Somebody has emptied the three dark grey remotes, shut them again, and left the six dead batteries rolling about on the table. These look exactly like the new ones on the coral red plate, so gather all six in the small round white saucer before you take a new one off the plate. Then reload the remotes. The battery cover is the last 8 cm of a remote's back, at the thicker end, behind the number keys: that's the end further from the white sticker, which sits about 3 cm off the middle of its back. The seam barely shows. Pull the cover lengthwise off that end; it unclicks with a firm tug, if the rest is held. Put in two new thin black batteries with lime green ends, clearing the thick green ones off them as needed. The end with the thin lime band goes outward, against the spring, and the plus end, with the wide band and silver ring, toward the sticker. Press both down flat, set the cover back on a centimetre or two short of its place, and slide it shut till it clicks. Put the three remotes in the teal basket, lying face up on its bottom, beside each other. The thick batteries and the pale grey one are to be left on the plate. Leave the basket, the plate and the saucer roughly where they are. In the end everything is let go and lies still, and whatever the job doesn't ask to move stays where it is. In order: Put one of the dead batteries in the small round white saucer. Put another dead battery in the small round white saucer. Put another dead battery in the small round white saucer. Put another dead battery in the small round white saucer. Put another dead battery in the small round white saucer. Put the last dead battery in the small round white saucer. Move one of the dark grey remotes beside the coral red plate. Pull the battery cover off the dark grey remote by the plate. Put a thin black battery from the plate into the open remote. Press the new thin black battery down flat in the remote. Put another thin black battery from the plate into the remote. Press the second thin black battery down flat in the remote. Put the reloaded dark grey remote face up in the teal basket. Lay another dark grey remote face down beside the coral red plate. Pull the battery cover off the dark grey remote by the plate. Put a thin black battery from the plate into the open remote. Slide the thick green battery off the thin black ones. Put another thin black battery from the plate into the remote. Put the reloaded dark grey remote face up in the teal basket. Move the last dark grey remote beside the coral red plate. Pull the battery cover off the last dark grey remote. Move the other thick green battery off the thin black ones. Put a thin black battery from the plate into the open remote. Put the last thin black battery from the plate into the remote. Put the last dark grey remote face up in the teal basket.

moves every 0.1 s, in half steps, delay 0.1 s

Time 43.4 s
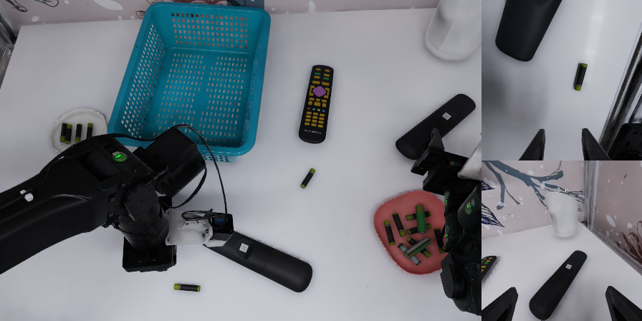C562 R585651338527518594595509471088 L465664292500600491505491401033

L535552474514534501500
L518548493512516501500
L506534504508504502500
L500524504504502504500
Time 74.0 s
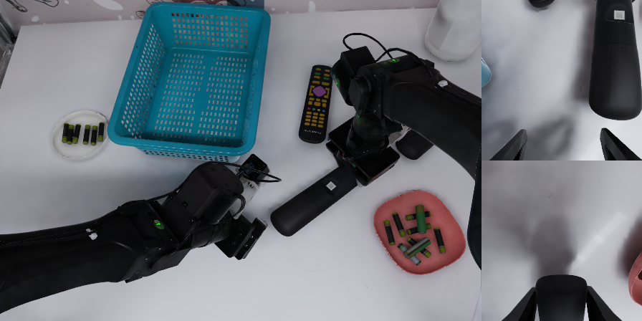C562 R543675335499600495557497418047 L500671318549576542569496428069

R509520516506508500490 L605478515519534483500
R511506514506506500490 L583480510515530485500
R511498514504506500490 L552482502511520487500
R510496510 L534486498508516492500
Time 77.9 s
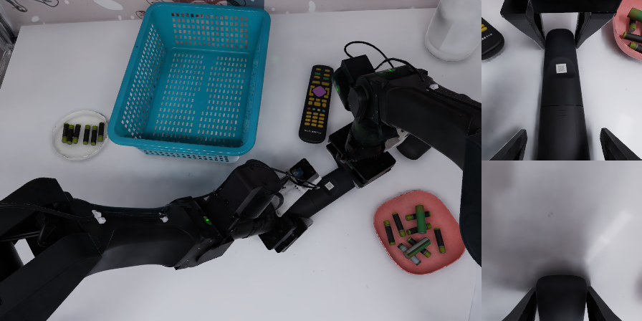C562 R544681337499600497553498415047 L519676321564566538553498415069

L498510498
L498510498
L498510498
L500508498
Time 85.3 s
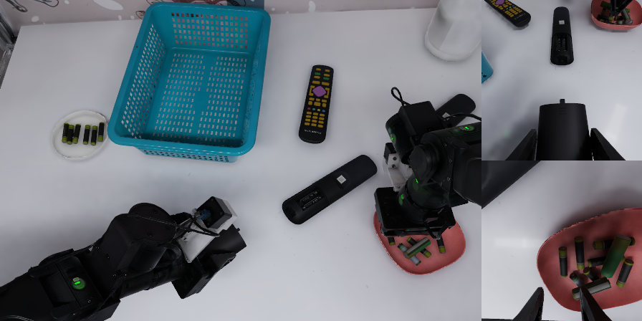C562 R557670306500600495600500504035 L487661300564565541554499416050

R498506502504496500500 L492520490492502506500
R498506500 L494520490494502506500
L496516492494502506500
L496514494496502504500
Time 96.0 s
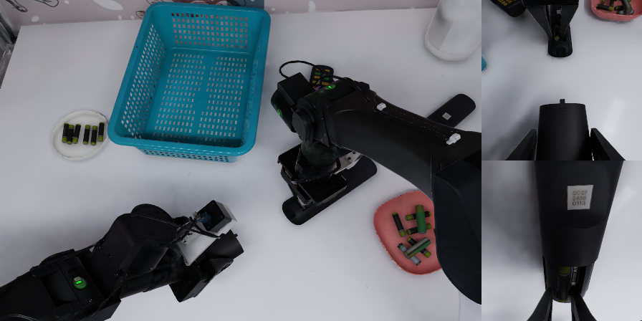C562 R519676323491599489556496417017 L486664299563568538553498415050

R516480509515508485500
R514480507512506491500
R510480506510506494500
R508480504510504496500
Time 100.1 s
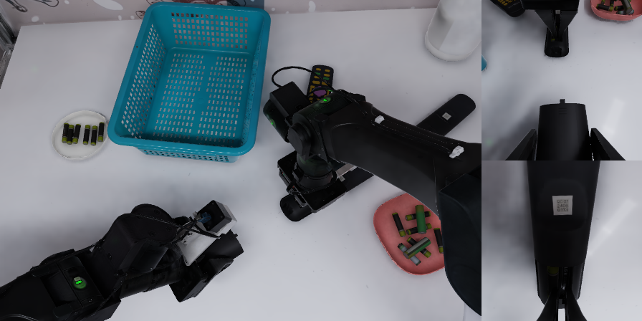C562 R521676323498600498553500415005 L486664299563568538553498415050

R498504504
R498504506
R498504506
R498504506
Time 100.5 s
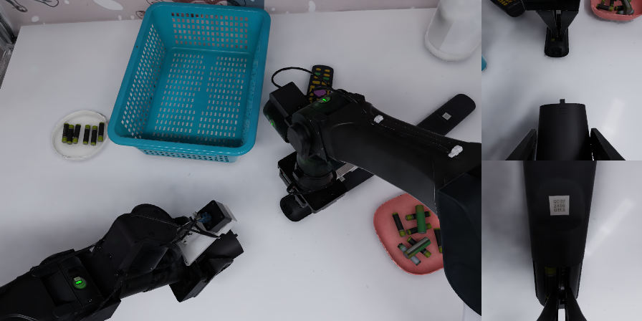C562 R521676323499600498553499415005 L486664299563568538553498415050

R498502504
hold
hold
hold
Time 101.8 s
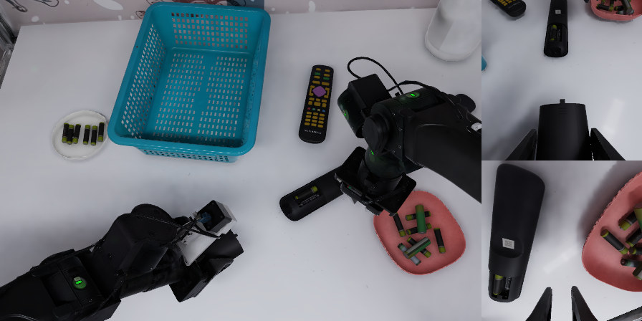C562 R547667316500600496579498439025 L486664299563568538553498415050

R644484448502394502500
R626488450502398502500
R610492455502402502500
R569514465500426502500
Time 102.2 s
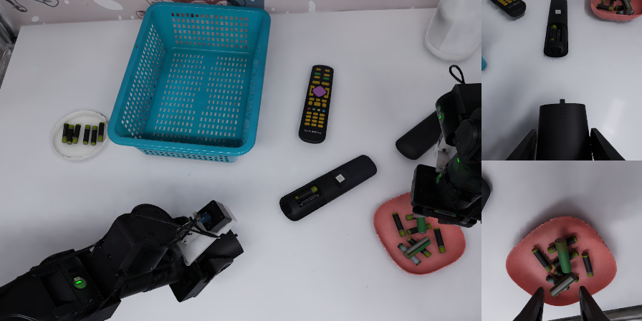C562 R572665309500600497597499475034 L486664299563568538553498415050

R537534476500448502500
R509542488502468502500
R500540500506480502500
R498528506506490502500
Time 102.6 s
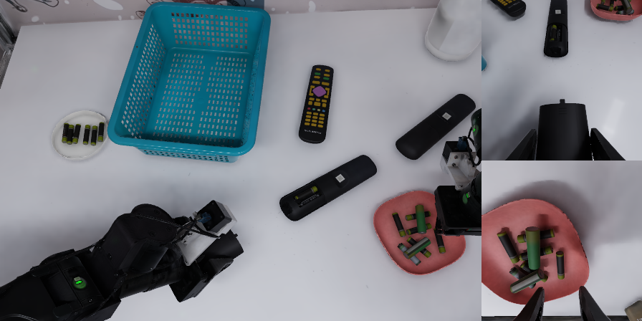C562 R579669304501600495600499499034 L486664299563568538553498415050

R498518506506494502500
R498510504506496502500
R498506500
R498506496
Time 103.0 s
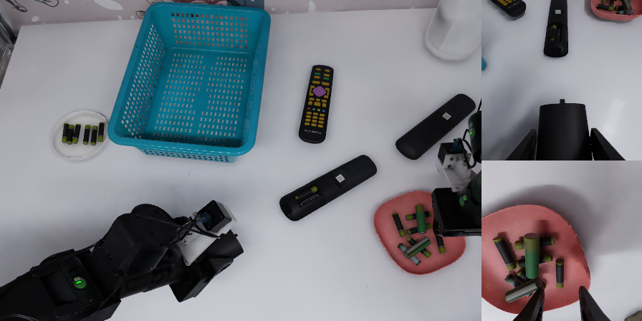C562 R579671305501600497600499502034 L486664299563568538553498415050

R498504496
R498502498
hold
R500496502
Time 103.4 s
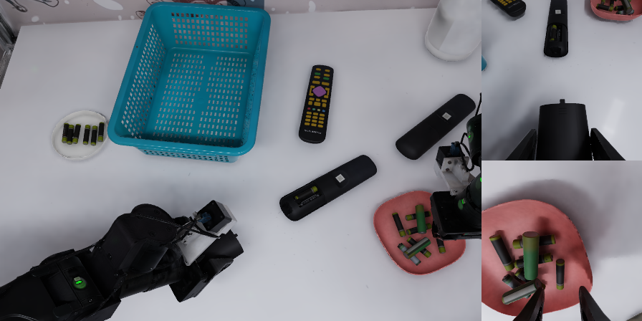C562 R579672305501600496600499503034 L486664299563568538553498415050

R500496502
hold
hold
hold
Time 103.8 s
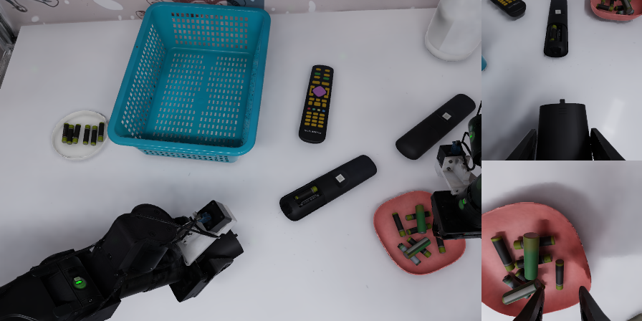C562 R579672305501600498600499503034 L486664299563568538553498415050

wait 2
R498512504498502500484
R498522508498504500484
R500530508498504500491
R498528504
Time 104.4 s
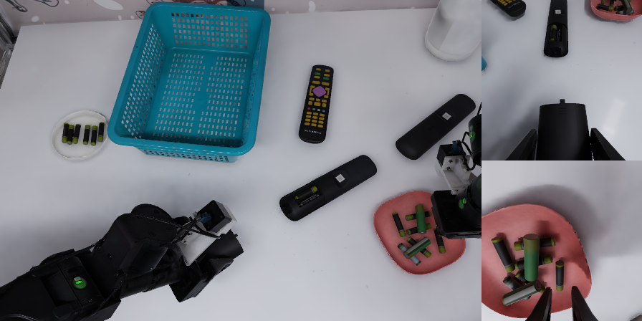C562 R579673305501600498600499503019 L486664299563568538553498415050

R498528502
R498526502
R498530500
R498530498
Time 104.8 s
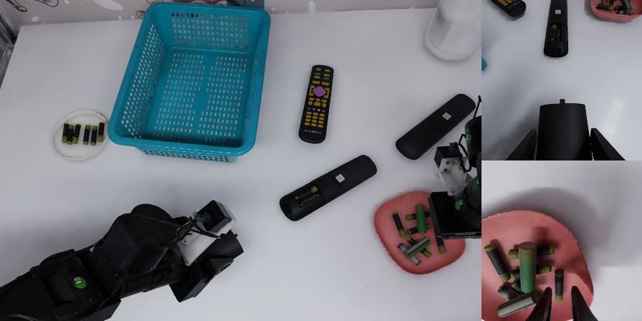C562 R579675306501600498600499503018 L486664299563568538553498415050

R498530498
R498526500
R498522500
R498516500
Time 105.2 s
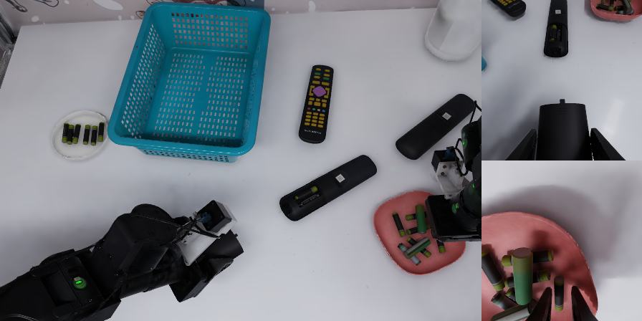C562 R579678306501600498600499503018 L486664299563568538553498415050

R498514498
R498512496
R498512494496504500500
R498512494496504500500
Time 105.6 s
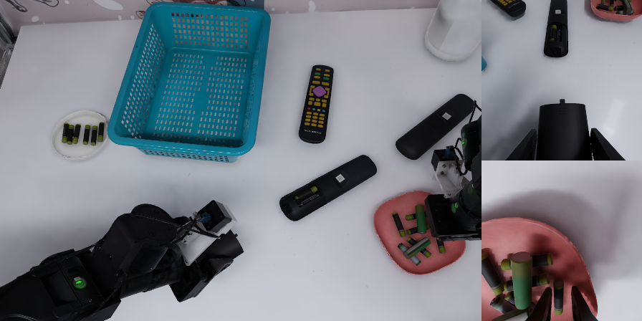C562 R579679306501600499600499503018 L486664299563568538553498415050

R498510494
R498506498
hold
hold
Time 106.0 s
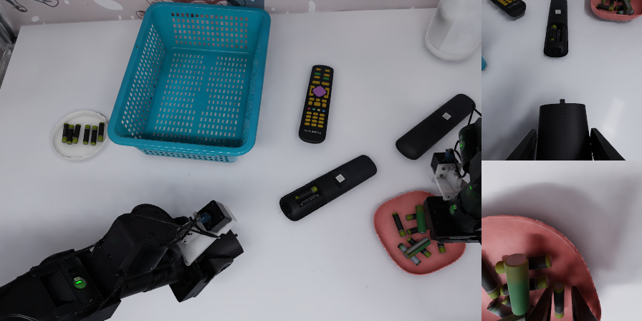C562 R579680306501600497600499501018 L486664299563568538553498415050

R500500500500500500482
R500500500500500500482
R500500500498500500492
R500500500498500500492
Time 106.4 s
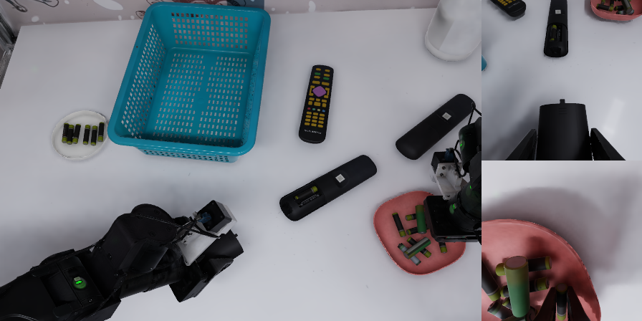C562 R579680306501600498600499500009 L486664299563568538553498415050

R502500500500500500492
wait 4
R500484500
R500468500
R500446500
R500428504
R478420509504478502492
R456418510506456506492
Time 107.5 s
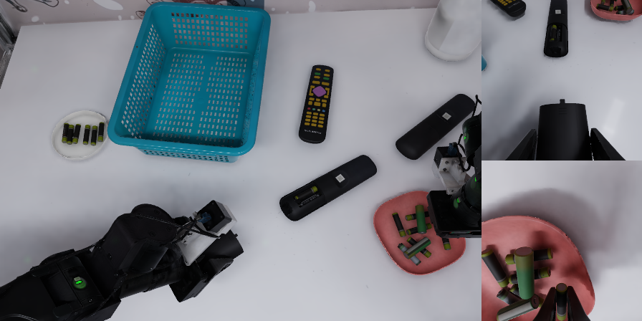C562 R579675307501600497600499501009 L486664299563568538553498415050

R423438513506420510492
R397458517507394514492
R383470519509378516492
R381476525509372518492
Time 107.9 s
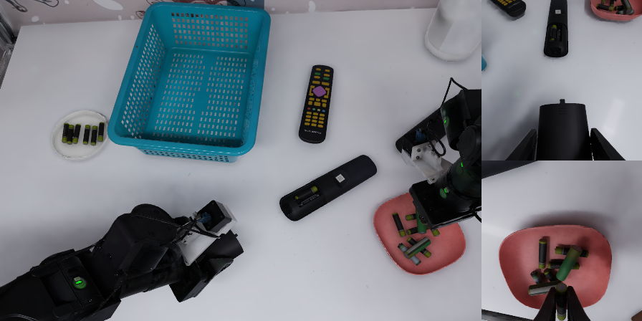C562 R568667310498600499593503537009 L486664299563568538553498415050

R381480529509370520492
R381482529509368520492
R379482527511366520492
R379480525511366520492
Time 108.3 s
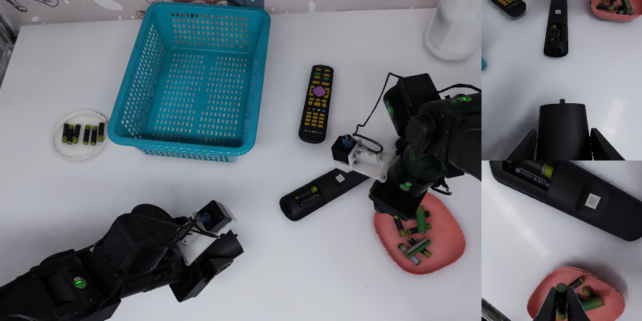C562 R550666315490599498552506585009 L486664299563568538553498415050

R381480523509366520492
R383480521509366520492
R400484512507380520492
R418490504505392518492
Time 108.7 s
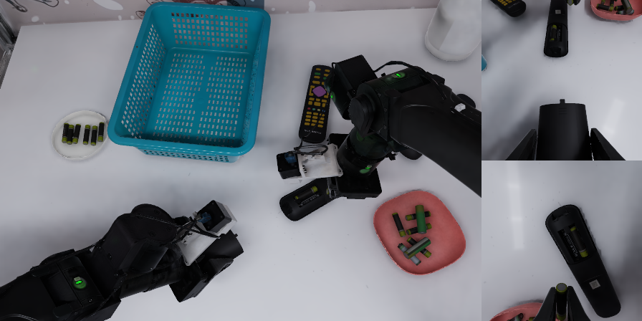C562 R532665322484599495489503599009 L486664299563568538553498415050

R450508494501426512492
R468526489498456508492
R483532487496476504492
R488532491498486504492
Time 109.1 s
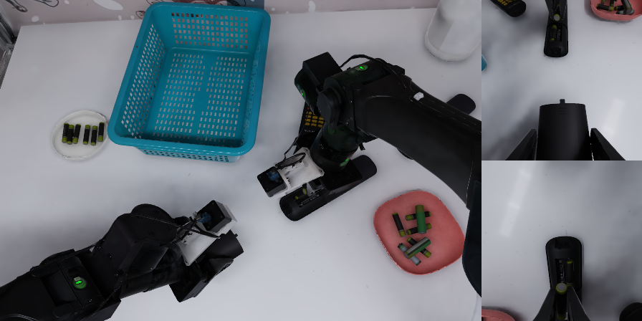C562 R524667324482598491456501590009 L486664299563568538553498415050

R490522490498490504492
R490512490500492506492
R490502492500494506492
R490500492498494504492
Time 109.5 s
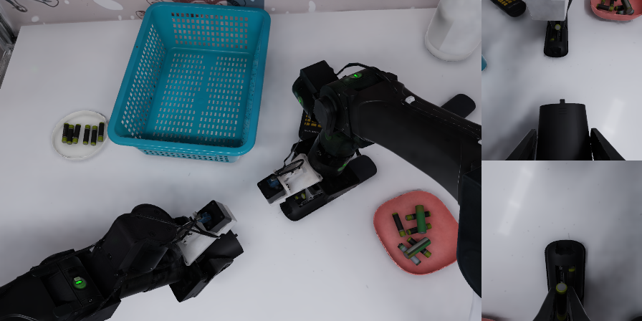C562 R524671324482598490454501589009 L486664299563568538553498415050

R490496492498496504492
R492496492498496504492
R492496492
R494496494
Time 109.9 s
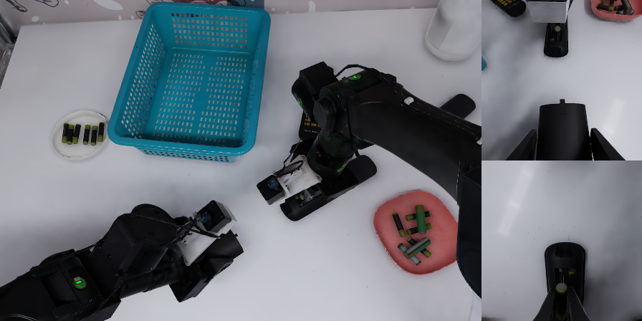C562 R524671323481598490453500588009 L486664299563568538553498415050

R498496496
R500498496
hold
hold
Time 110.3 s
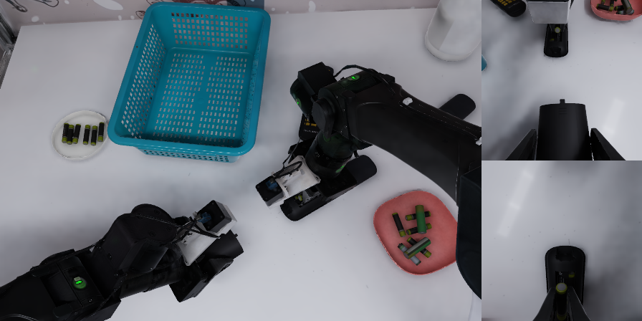C562 R523671323481597489452500588009 L486664299563568538553498415050

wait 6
R502508500
R500516500
R500516502
R498518508
R497520512
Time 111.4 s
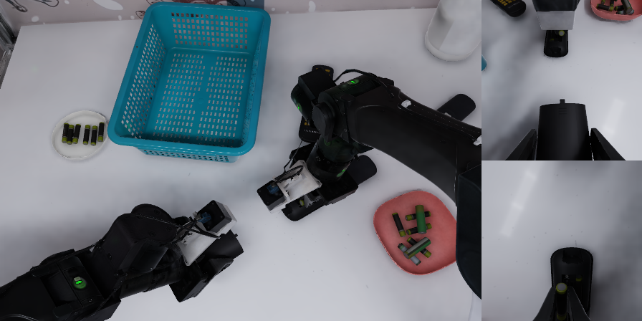C562 R524673321481597487452502588009 L486664299563568538553498415050

R497518512
R501516512
R503512514
R507512516
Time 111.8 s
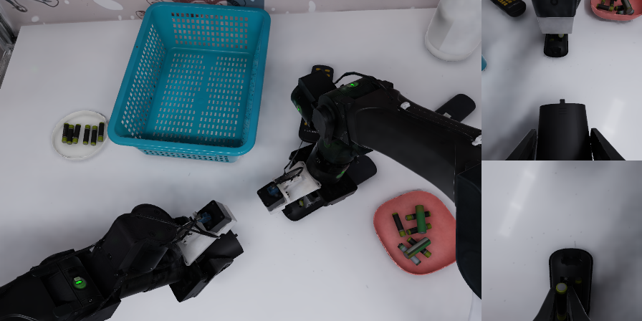C562 R523674322481597488452501588009 L486664299563568538553498415050

R511512518
R509512516
R509512516
R507512514
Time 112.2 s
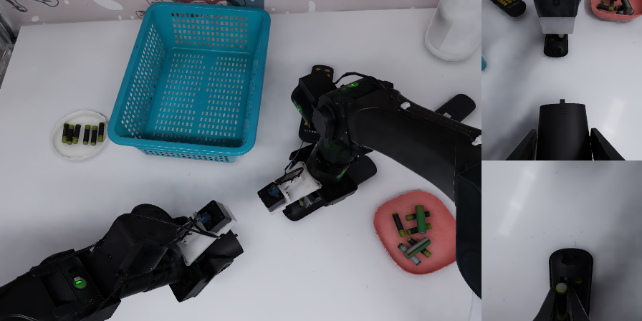C562 R524674322481597488451501587009 L486664299563568538553498415050

R507512514
R507512514
R505512514
R505510512
R502508508
